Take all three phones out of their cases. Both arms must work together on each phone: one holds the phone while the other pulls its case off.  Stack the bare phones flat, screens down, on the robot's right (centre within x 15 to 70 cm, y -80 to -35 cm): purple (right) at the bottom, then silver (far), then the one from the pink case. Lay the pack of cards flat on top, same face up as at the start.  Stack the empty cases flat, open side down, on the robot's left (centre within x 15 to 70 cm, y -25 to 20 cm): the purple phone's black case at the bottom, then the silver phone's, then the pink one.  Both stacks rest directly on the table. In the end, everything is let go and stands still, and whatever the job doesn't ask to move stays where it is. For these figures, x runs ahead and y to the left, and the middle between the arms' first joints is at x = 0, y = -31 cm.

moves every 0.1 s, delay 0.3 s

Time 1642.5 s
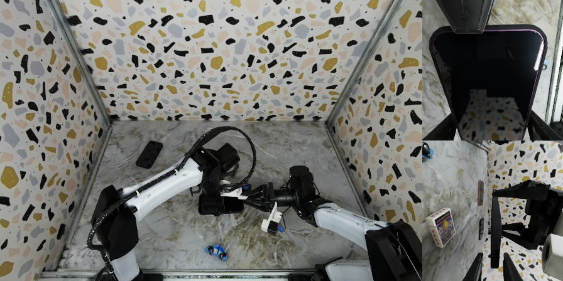C549 R528677338402521503479402500023 L507681337519598500497501400074

R502500493497497501500
R502501493497497501500
R502501494497497501500
R501500495497498501500
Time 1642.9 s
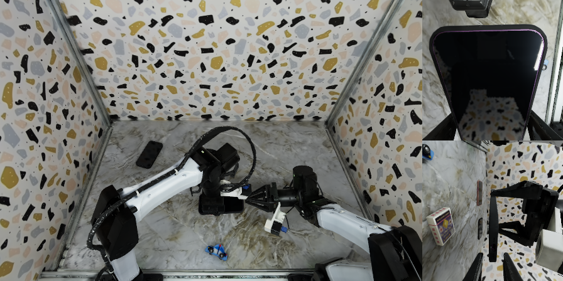C549 R530676337402520503480402499023 L507681337519598500497501400074

R501500496
R501500498
hold
hold
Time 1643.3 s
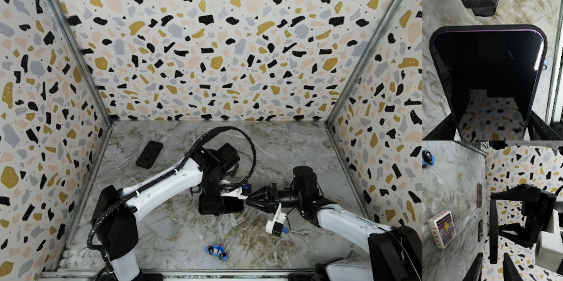C549 R530676336402519501481402501023 L507681337519598500497501400074

hold
hold
R504498502495501500500
R508498504491502500500
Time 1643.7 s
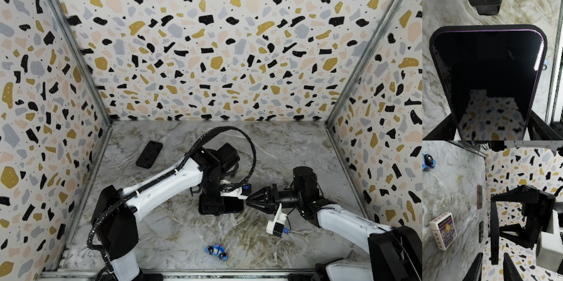C549 R531676335402519500481402502023 L507681337519598500497501400074

R510497505488502500500
R507495504491501500500
R505492504492500501500
R505492505492500501500
R506493506491501501500
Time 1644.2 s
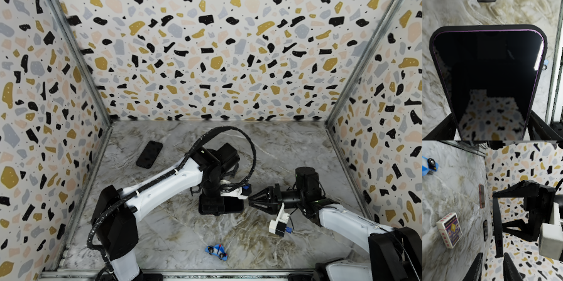C549 R533677336402519501481402511023 L507681337519598500497501400074

R507493506490501500500
R505495505491500500500
R503495504494499500500
R500496503496499500500
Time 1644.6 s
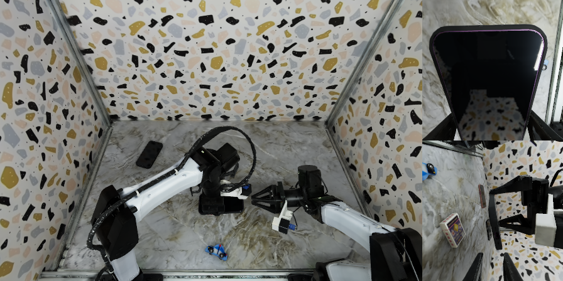C549 R536676337402519501482404519023 L507681337519598500497501400074

R499497503
R499497504
R499497504
R499497503
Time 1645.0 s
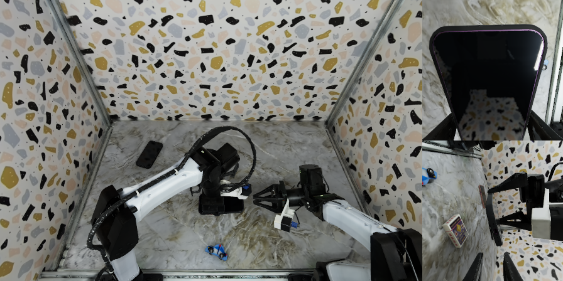C549 R537676337402519501482405526023 L507681337519598500497501400074

R500498502
hold
hold
hold
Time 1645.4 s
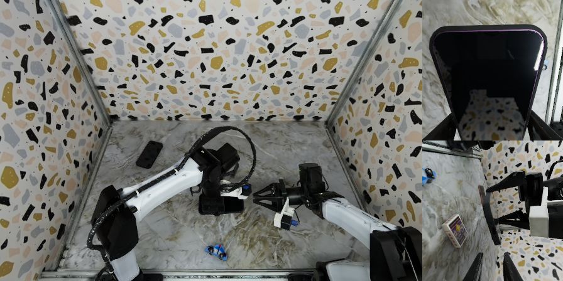C549 R537675338402519501482405526023 L507681337519598500497501400074

hold
hold
R500499503493502499517
R500499506485504498517
R500499508478506497509
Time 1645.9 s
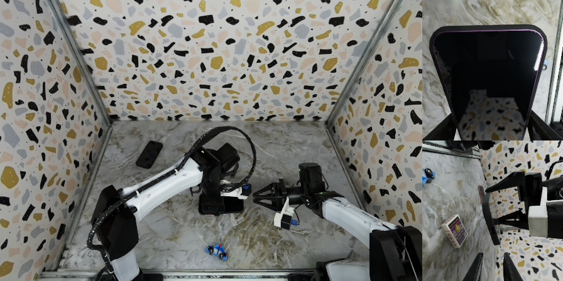C549 R537675338402519500482405526023 L507681337519598500497501400074

R500501509474508496500
R501503509472509496500
R501505510471510495500
R501505510470510494500
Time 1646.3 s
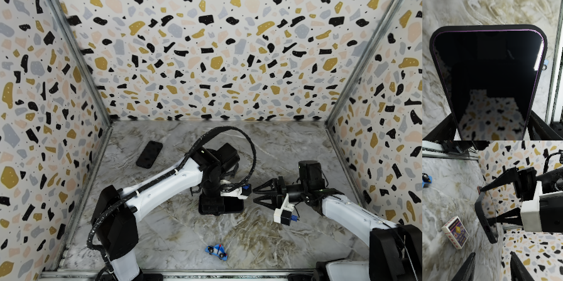C549 R536673339402519500482409537039 L507681337519598500497501400074

R502506511470511494500
R502506510470511494500
R502508509470511494500
R502507510470511494500
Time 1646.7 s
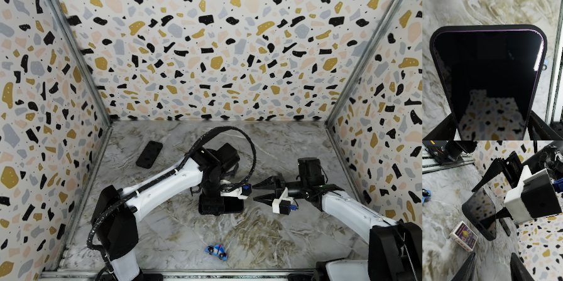C549 R536672341402521501484421560039 L507681337519598500497501400074

R503507510470511493500
R503507509470512493500
R503507508470512493500
R503508507470512494500
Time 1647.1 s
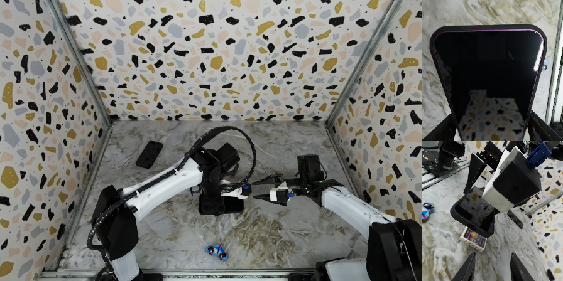C549 R536671344403524502487440579039 L507681337519598500497501400074

R503507508470512494500
R503507508471512494500
R503507508471512494500
R504507507471512494500
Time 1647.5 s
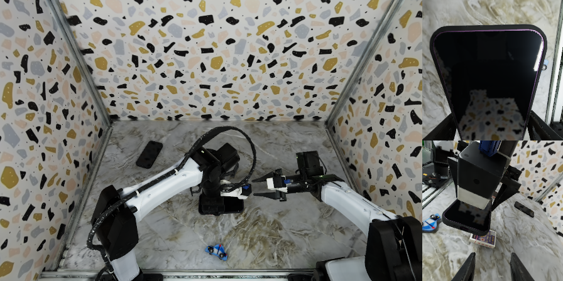C549 R536671346404528503493464593039 L507681337519598500497501400074

R504507507471512494500
R504507506472513493500
R504507506472513493500
R505507506472513493500
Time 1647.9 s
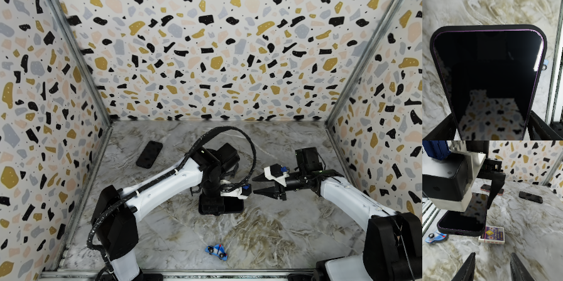C549 R536670348405532504500490599039 L507681337519598500497501400074

R504507506472513494500
R504507505472513494500
R505507505472513493500
R505506505473513493500
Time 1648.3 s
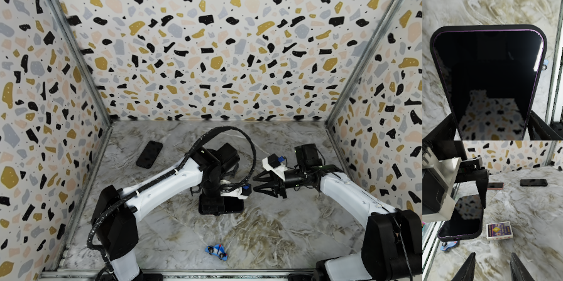C549 R537670350407536504510515598039 L507681337519598500497501400074

R505506505473514493500
R505507503473514493500
R506507503473514493500
R505507504473514493500
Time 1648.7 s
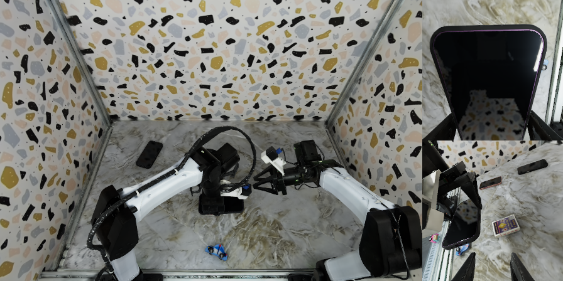C549 R537670352408540504521539590039 L507681337519598500497501400074

R506506504474514493500
R506506503474514493500
R506506503474514493500
R506506502474515493500
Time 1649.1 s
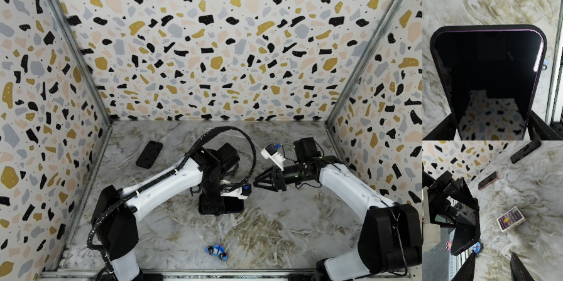C549 R538670353410544504532559574039 L507681337519598500497501400074

R506506502474515492500
R507506502475515492500
R507505503475515492500
R507506502475515492500
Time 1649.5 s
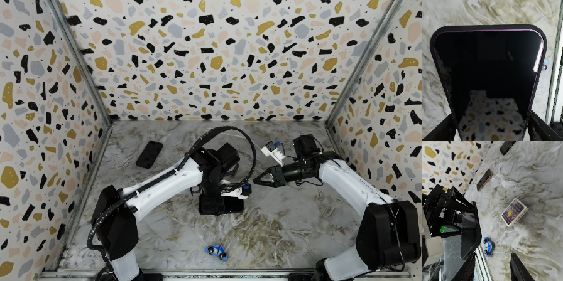C549 R539670354412548503542574552039 L507681337519598500497501400074

R507506501475515492500
R507506501475515492500
R507505501475515492500
R506506501482511493500
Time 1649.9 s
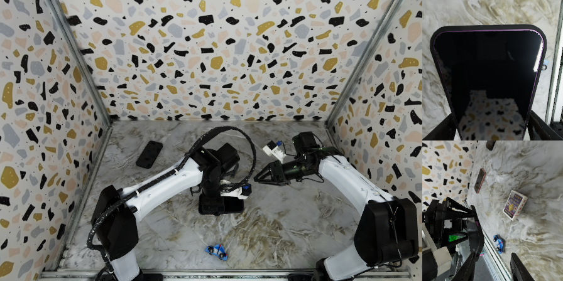C549 R540670355415553502551582527039 L507681337519598500497501400074

R505506500489507494500
R505506499495504495500
R504506500498503496500
R504505501500502496500
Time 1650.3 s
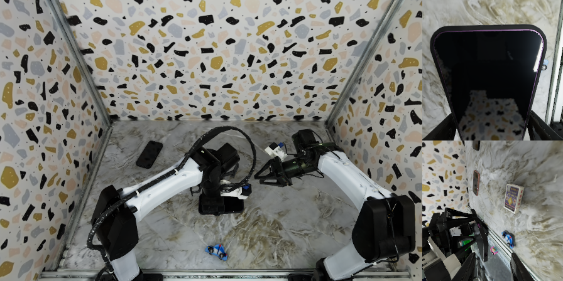C549 R541670355417556500556583503039 L507681337519598500497501400074

R504505502500501496500
R503504501501501497500
R502503501
R501502501
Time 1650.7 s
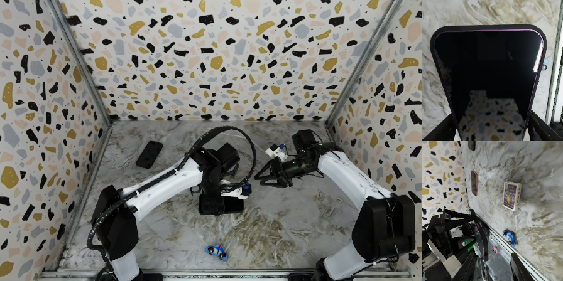C549 R541670355418557500557582498039 L507681337519598500497501400074

hold
hold
hold
hold
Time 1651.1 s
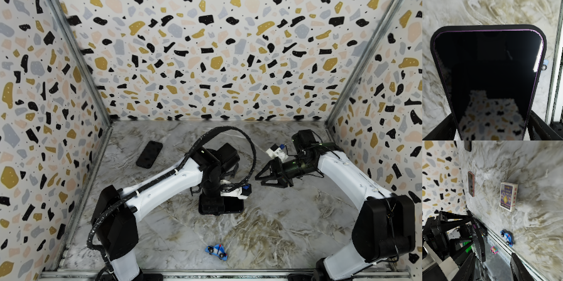C549 R542671355419559500559581498039 L507681337519598500497501400074

hold
hold
hold
L501502504500500492490
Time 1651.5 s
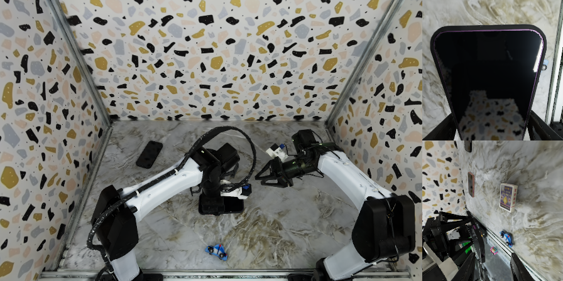C549 R542671356419559501559581499039 L507681337519598500497501400074

L501504508499500484490
L500505509499500477490
L500502510500501473490
L507497510502503470490
